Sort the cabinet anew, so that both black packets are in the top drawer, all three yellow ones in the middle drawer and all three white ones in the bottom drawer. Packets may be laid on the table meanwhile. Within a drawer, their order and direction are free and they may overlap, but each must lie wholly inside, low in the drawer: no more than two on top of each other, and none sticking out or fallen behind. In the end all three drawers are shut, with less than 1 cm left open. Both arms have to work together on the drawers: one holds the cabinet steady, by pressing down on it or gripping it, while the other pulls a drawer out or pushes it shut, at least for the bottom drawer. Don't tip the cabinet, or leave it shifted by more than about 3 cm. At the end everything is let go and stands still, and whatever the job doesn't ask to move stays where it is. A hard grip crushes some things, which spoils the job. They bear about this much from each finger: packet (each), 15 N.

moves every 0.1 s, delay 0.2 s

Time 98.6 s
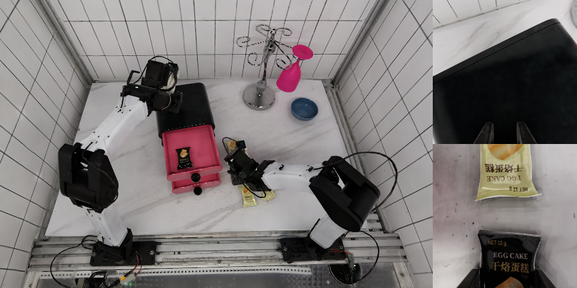C559 R524718350489586550598501521047 L463670395518577561596499473023

R501501499500500499495 L499523494493500503500
R502501499 L499523494493500503500
R502501499 L500523494493501502500
R502501498 L500523494493501502500
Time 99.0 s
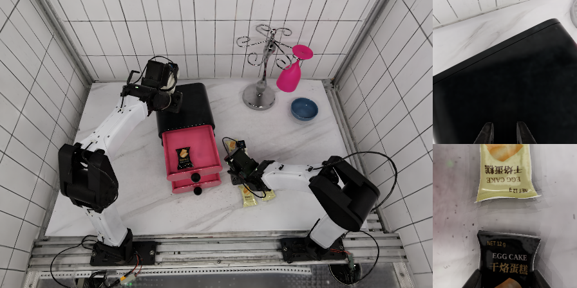C559 R524718350489586550598501520042 L463670395518577561596499473023

R501501498 L500523494493501502500
R502501499 L499523494493501502500
R502501499 L499523494493500502500
R502501499 L499523494493500503500
R501501498 L499523494493500503500
R501501498 L499523494493501502500
R501501499 L499523494493501502500
R502501499 L500523494493501502500
R502501499 L499523494493500503500
R501501499 L499523494493500503500
R501501499 L499523494493500502500
R501501499 L500523494493501502500
R501501499 L500523494493501502500
R501501499 L499523494493501502500
R501501499 L499523494493500503500
R501501499 L499523494493500503500
R501501499 L499523494493500502500
L499523494493501502500
L500523494493501502500
L499523494493501502500
R500483500 L499523494493500503500
R499466501 L499523494493500503500
R495439502 L499523494493500503500
R486414507503499503500 L499523494493501502500
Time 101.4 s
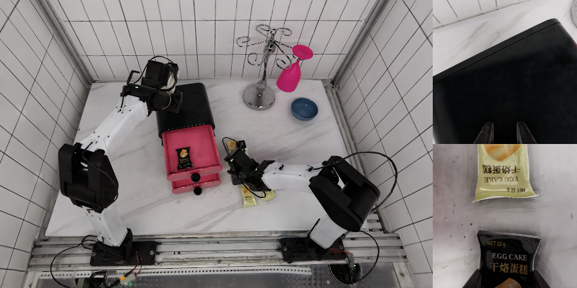C559 R525718350491587549598499520041 L463670395518577561596499473023

R480398510505499506500 L500523494493501502500
R481397506504498505500 L500523494493501502500
R482405498501498503500 L499523494493501502500
R481410495 L499523494493500503500
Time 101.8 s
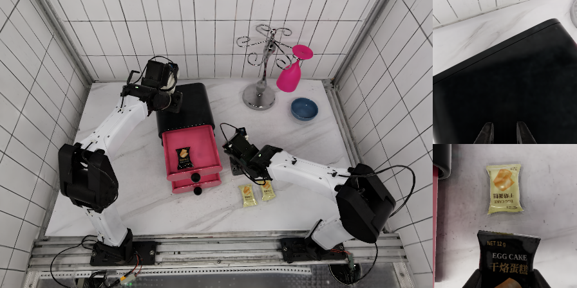C559 R522696351491586549598499520041 L463670395518577561596499473023

R462429494501499501500 L499523494493500503500
R444450495 L499523494493500503500
R430478495501500500500 L499523494493501502500
R426491497 L500523494493501502500
